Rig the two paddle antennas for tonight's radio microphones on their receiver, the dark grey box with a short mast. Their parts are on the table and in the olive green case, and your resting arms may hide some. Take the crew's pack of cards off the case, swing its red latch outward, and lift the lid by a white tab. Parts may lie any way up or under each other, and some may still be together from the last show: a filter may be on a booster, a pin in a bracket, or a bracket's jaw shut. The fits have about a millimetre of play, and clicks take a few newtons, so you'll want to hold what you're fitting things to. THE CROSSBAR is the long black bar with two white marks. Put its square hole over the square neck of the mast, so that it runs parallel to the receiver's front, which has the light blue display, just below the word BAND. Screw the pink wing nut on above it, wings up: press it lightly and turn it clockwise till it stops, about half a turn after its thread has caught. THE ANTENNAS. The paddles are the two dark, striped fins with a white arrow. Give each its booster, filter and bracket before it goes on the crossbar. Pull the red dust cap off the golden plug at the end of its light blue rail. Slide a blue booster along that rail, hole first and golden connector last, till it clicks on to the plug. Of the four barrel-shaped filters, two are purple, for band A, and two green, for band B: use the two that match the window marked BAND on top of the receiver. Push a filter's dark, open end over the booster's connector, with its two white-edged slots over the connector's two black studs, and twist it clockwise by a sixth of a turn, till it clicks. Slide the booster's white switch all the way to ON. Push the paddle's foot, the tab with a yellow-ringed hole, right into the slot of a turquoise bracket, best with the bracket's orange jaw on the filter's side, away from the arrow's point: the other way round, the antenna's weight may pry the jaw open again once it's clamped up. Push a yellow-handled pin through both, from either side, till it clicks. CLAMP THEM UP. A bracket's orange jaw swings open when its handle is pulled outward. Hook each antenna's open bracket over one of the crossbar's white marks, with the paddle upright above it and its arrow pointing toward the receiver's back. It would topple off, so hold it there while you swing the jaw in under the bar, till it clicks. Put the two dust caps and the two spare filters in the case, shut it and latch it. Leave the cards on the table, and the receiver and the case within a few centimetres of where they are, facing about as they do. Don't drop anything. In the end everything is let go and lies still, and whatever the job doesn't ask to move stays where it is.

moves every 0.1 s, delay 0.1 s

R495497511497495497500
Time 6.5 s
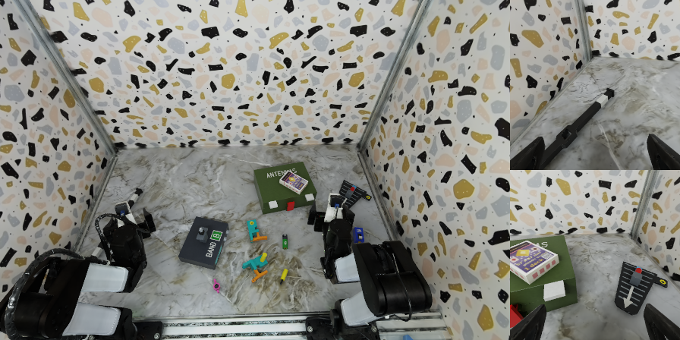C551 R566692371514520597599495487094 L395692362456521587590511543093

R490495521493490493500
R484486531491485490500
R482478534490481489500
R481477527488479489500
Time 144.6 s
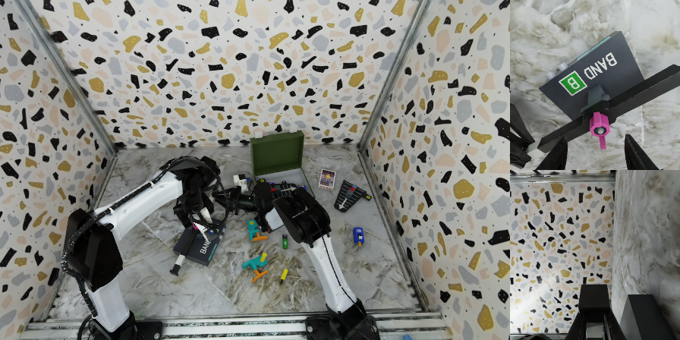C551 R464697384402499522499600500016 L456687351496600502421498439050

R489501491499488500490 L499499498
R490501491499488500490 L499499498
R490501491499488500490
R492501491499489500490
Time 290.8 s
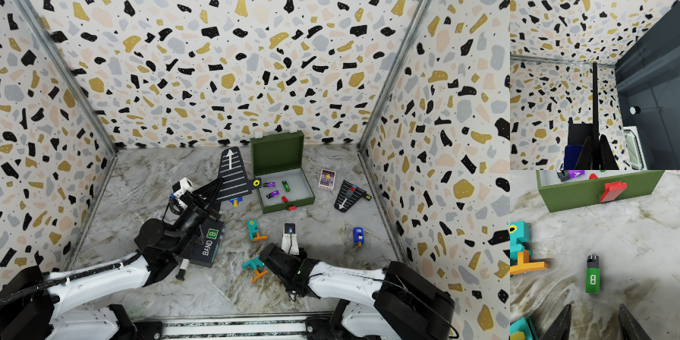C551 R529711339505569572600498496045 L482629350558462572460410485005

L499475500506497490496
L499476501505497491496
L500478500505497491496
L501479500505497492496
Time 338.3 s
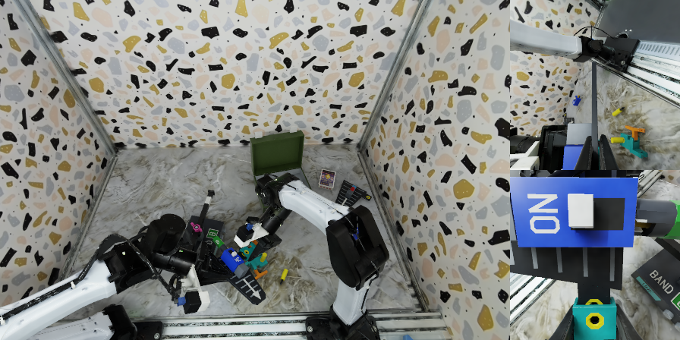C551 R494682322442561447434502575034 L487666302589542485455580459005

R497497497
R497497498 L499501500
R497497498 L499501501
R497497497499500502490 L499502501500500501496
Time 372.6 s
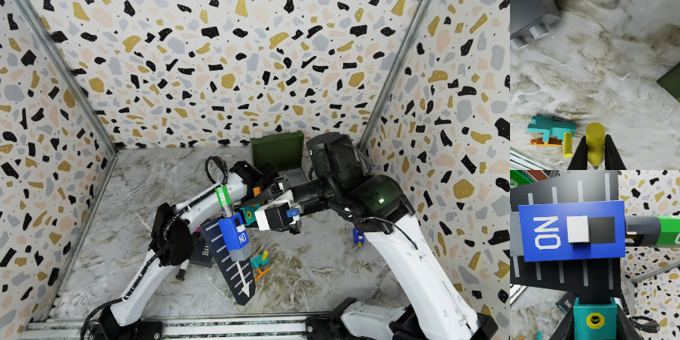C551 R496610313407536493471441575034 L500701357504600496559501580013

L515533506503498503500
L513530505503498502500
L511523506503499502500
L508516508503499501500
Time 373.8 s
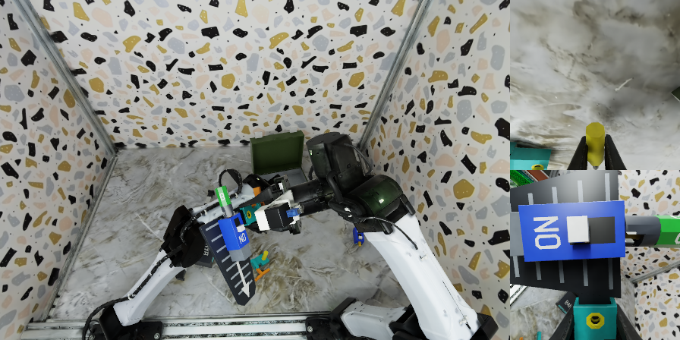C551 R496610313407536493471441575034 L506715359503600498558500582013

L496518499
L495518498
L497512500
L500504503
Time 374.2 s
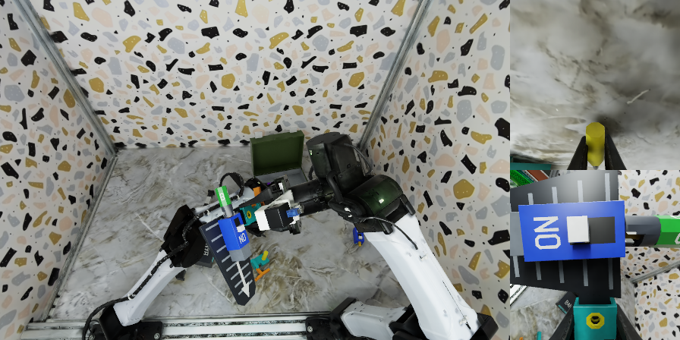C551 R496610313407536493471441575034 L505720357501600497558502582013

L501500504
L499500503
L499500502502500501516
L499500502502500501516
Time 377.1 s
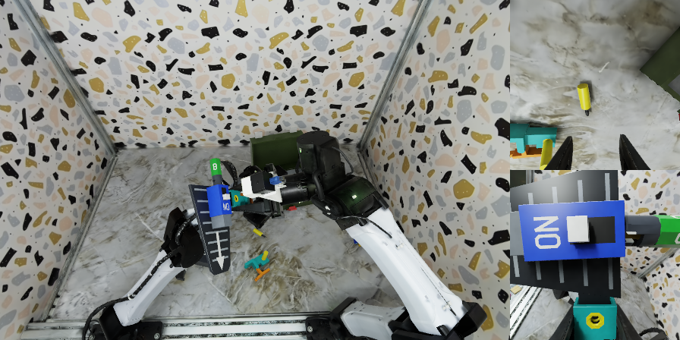C551 R489612325403524497488463592034 L507704359506600501567495574040

R490483531479510517490 L488516499491529499500
R492482531479509517490 L489518500491530498500
R493482531479509517490 L491518499492531497500
R494482531480510517490 L492519498492531496500
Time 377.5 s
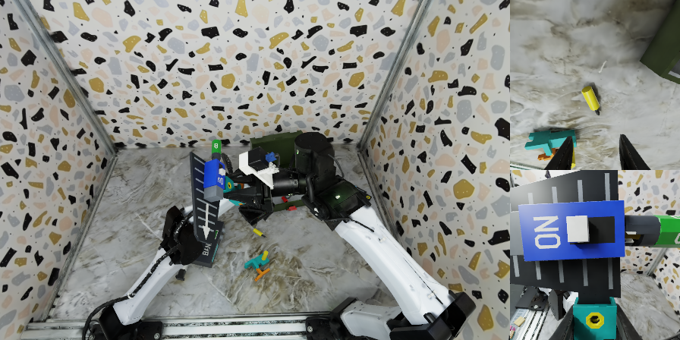C551 R485612333401511500499487599034 L504704360507600495584496555040

R494482531480510516490 L493519499493531495500
R495481532480511516490 L493520498493531495500
R495480534480513516490 L493519499493531494500
R495482535479514516490 L494517500494530493500
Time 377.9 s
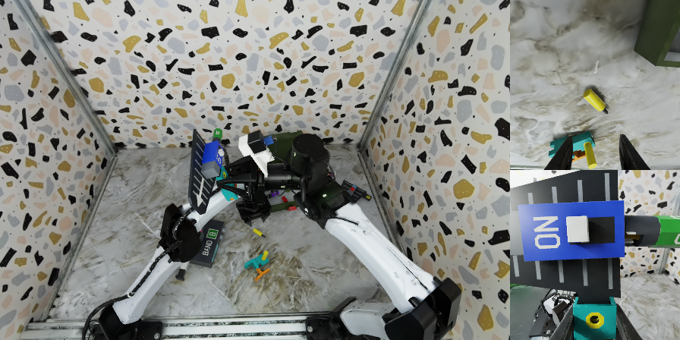C551 R482611339400501503503512599034 L503704360511599490595493530040

R494482536479515517490 L493518500494530493500
R495483537479516517490 L493519500495530493500
R494482537480516518490 L493520499495530492500
R495481536480516518490 L494520498495530492500
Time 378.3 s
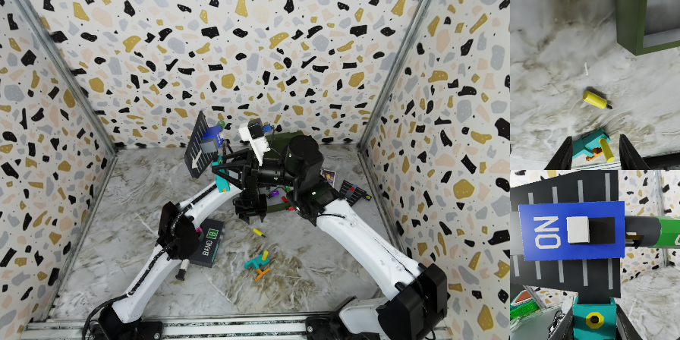C551 R479611347401493513510537593034 L501704361515598485599486504040

R496480536481516519490 L495519499495530490500
R498480535482515520490 L496516501497530489500
R500478533483515522490 L496516501497530488500
R501476532483515523490 L495518501497529488500
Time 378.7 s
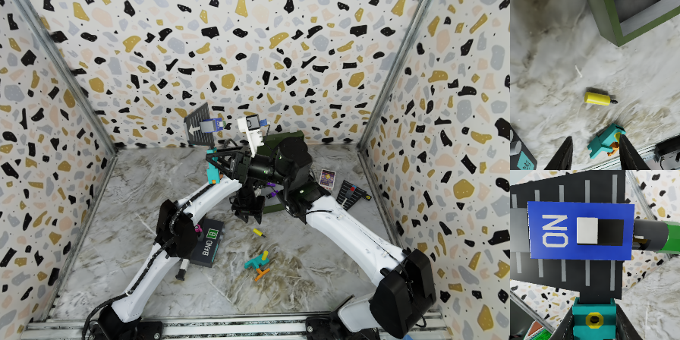C551 R475612356404488524512560579034 L500705361518596480595477477040

R504475523490513519490 L496517500497529488500
R507476516497511514490 L496517500498529487500
R510476510502509510490 L497516500499529487500
R510476507505508509490 L496517500499529486500
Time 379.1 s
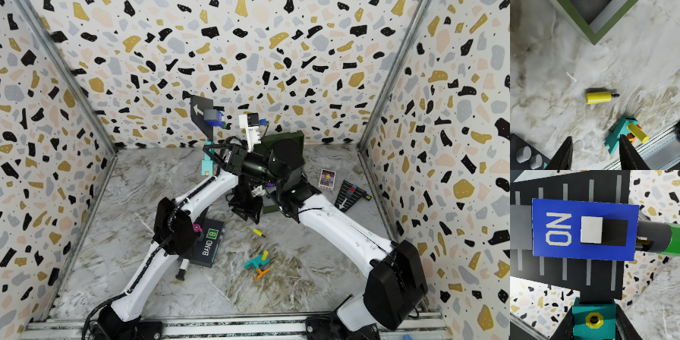C551 R473612361407483533510573567034 L498705362523594475583468454040

R509478506506508508490 L497515502500528485500
R509478506507508507490 L498514502500528484500
R508481505507507506490 L499513503501527483500
R506485504506506504490 L499513502501527483500
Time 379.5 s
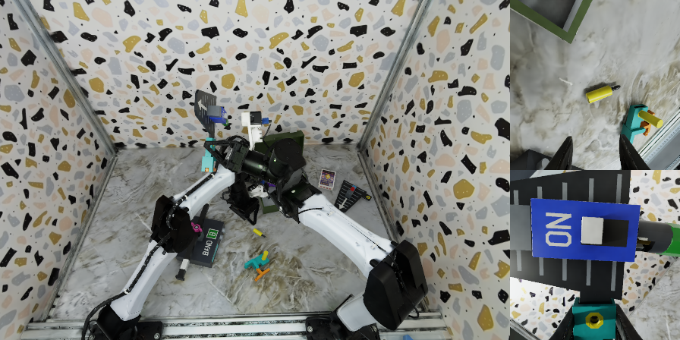C551 R474609362409479535509573567034 L497706363527592471564461434040

R504489502504504503490 L499513502501527483500
R503493500503502501490 L499513502502527482500
R501496499 L499513502502527482500
R500498498 L498514502502526482500
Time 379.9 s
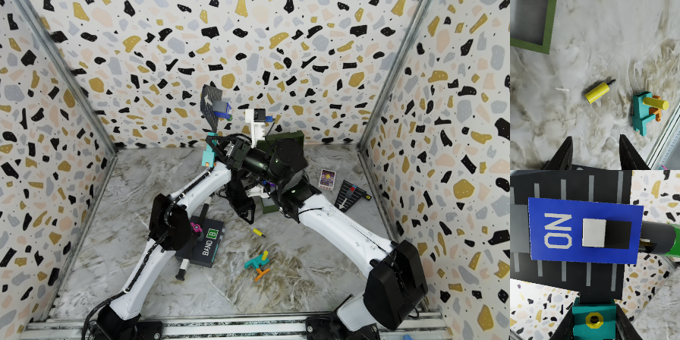C551 R475607363411475539510571569034 L496705364532589468540457419040

R500498498 L498514501503526481500
R500498498 L498514501503526481500
R500498498 L499513501503525481500
R500498498 L501509503505525479500
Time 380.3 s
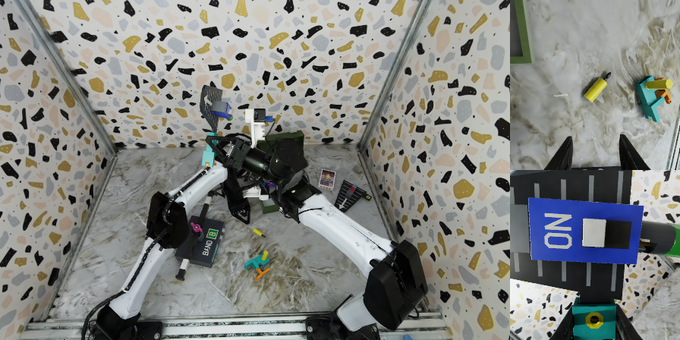C551 R475606363411475539511571570034 L494705365536586465514458410040

R500498498 L500510503505524479500
R500498498 L500510502505524479500
R500498498 L500512502506523479500
R500498498 L500512501506523478500
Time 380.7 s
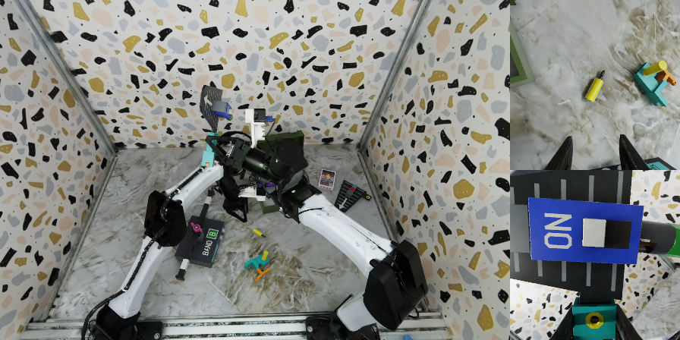C551 R475606363411475539511571570034 L493704366542583463487465407040

R500498498 L501512501507523478500
R500498498 L502507504509522477500
R500498498 L503507504509522476500
R500498498 L503507502509521476500
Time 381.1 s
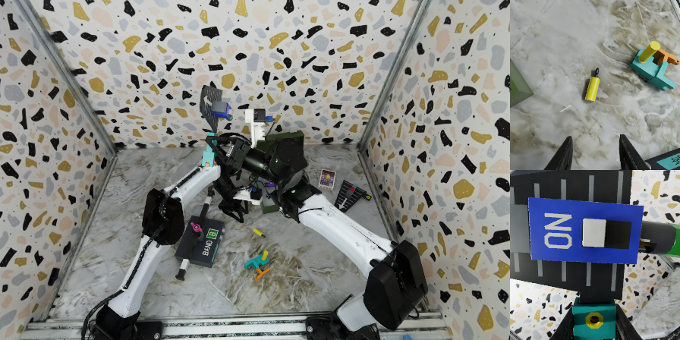C551 R475607363411475539511571570034 L492706367546579460463477410040

R500498498 L506509500507517479500
R500498499 L507512498505513483500
L510509498504509486500
L511507498504508487500
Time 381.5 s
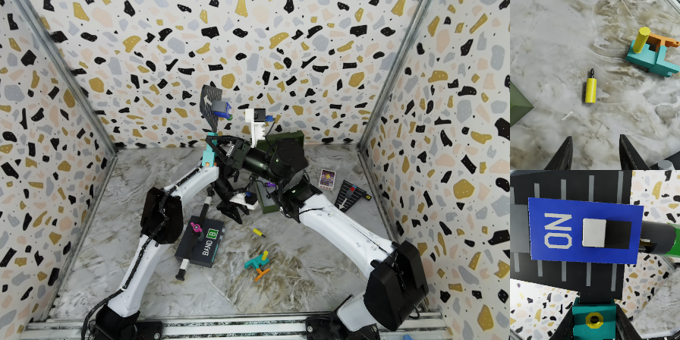C551 R475606363411475538510571570034 L492709366550576458447488416040

L512506497503507487500
L510502498502505488500
L509500498501503490500
L508497499501502491500
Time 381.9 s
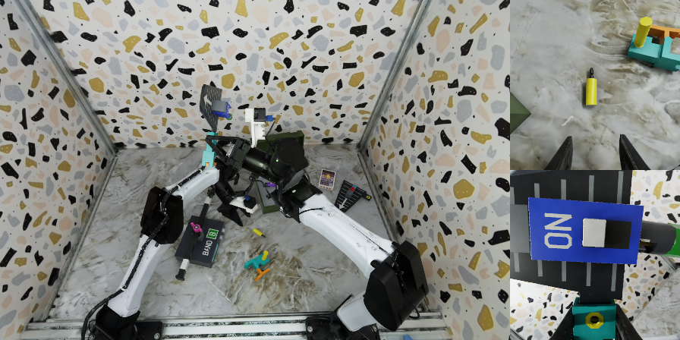C551 R475606363411475538510570570034 L493712366551575458443493418040

L507495499500502492500
L507493499500502492500
L507492499500501492500
L506493499500501494500
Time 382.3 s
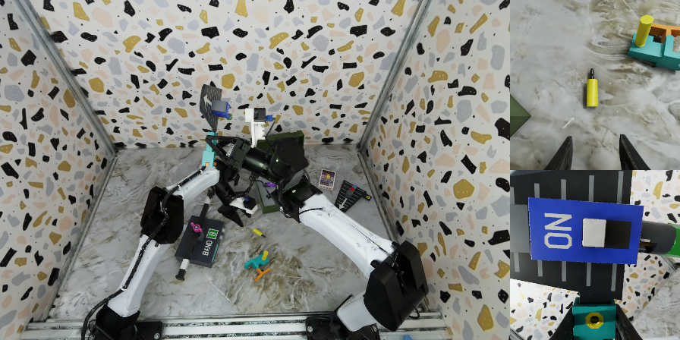C551 R475606363411475538510570570034 L494712366553574458442495419040

L504495499500501496500
L502497500
L501498500
hold
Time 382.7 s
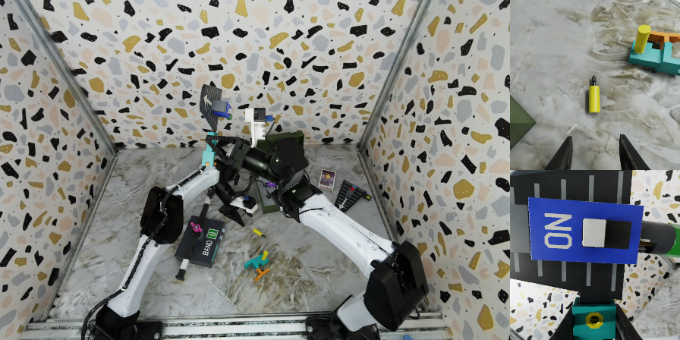C551 R475606363411475538510570570034 L495711366556571457441498419040

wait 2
L506507500
L512515500
L512515500
L513520496
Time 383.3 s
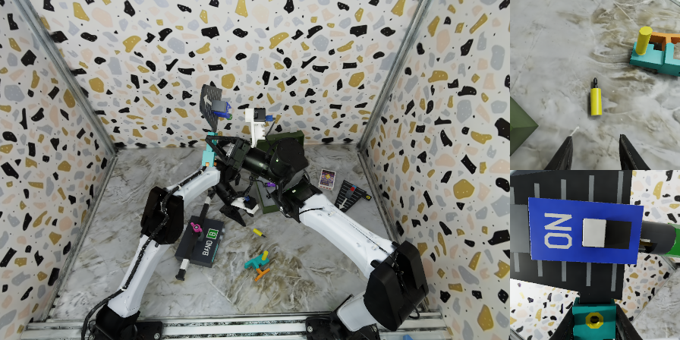C551 R475606363411475538510570570034 L496711366556571458440500420040

L511524494498498501500
L507525494497498502500
L506523494496498502500
L507518496498498501500
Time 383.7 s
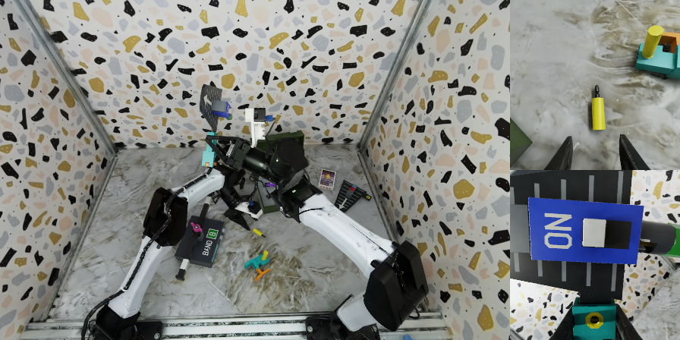C551 R475606363411475538510570570034 L500715364556571458439501421040

L506519495497497502500
L505519493497498502500
L505516493497498502500
L504514493498498501500
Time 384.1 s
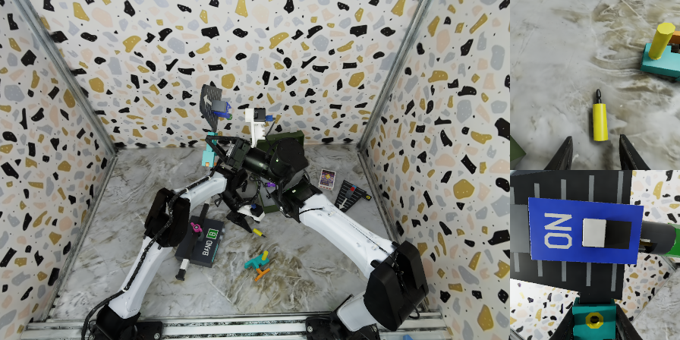C551 R475606363411475538510570570034 L502718363556571458439500420040

L503514493498498502500
L502510495498498501500
L502504499
L501503499
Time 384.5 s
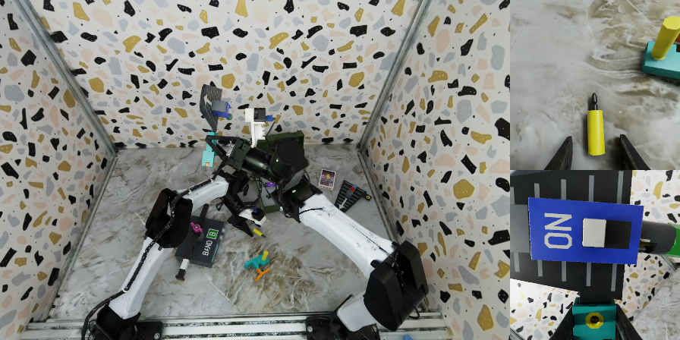C551 R475606363411475538510570570034 L502721361556571457440499420040

L500503499
L500503498499498502491
L500503498499498502491
L499503499499499502482
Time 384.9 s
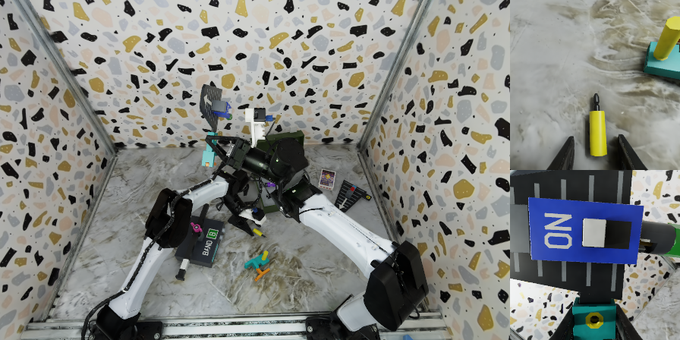C551 R475606363411475538510570570034 L503721361557570457440500420034

L499503499499499501482
L499503499499500501483
L499503500500500501488
L499502499500500501490
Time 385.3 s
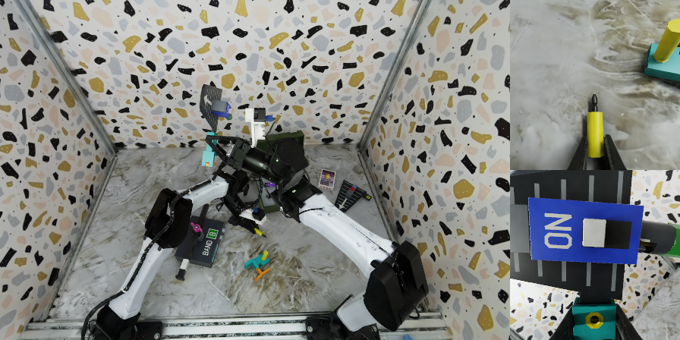C551 R475606363411475538510570570034 L503721361557570457441499419013

L499502499500500501490
L499502499500500501495
L499502499500500501495
L499502499500500501495
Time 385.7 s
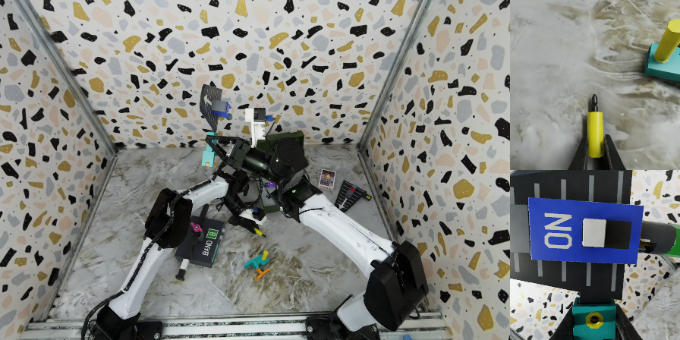C551 R475606363411475538510570570034 L503721361557570457441499419013

L499502500
L499502500
L499502500
L499502500
L499502499
L499502500
L499502500
L499502500
L499502500
L499502500
L499502500
L499502500
L499491500
L499479499
L499465501
L500451504502500498490
L502452507503499496490
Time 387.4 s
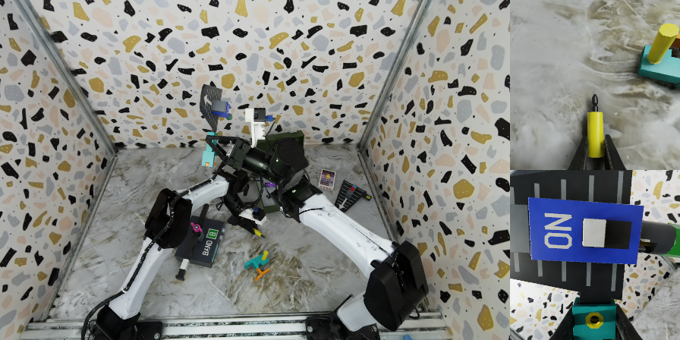C551 R475606363411475538510570570034 L502718360554572456441496419013

L499450511507499493490
L496449517510498490490
L495447522513497489490
L491445527517497486490
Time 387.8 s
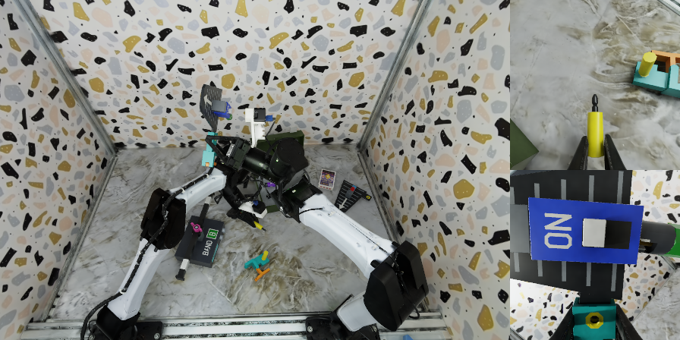C551 R475606363411475538510570570034 L502707362557572460441502419013

L489447531519496485490
L491457527518498486490
L492458529520498486490
L492457529522498485490
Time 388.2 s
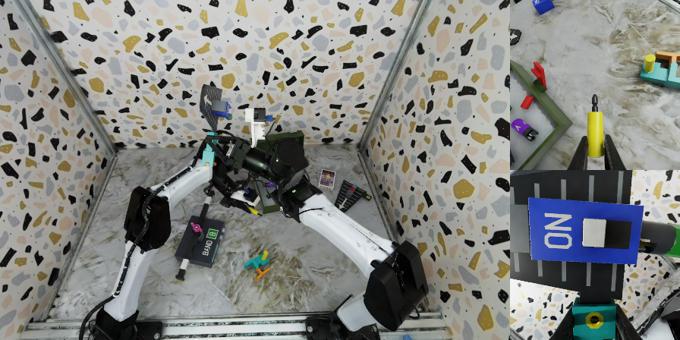C551 R475606363411475538510570570034 L498695368564571473446518418013

L493461525519499486490
R508501493502499500490 L491455529522498485490
R516502485504499500490 L491452532524498484490
R517502483504498501490 L493459526521499486490
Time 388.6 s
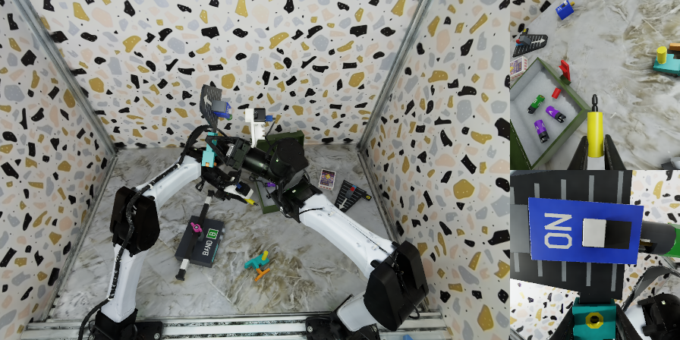C551 R475607362411476538510571570034 L495687374570569485450533420013

R525498475507498502490 L494456527522499486490
R531493469511498503490 L494456527522499486490
R533495465512498503490 L493456526522499486490
R533503478512500501490 L491450529524498484490
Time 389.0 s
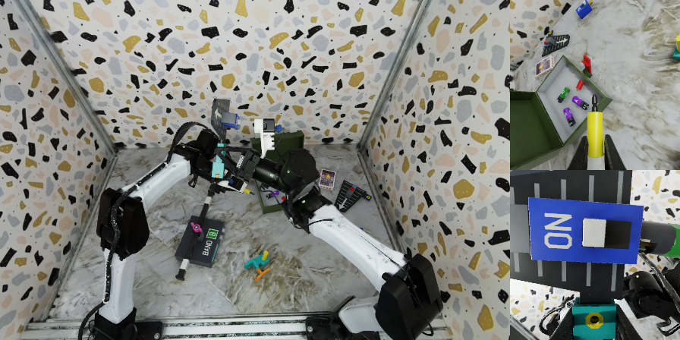C551 R482610356410475536509569571034 L491679380576566498456548424013

R531512494512502500490 L489444531526498483490
R523516504509503499490 L493449527523500485490
R514520517505504498490 L494448525523500485490
R507517525504504499490 L494449523523501485490
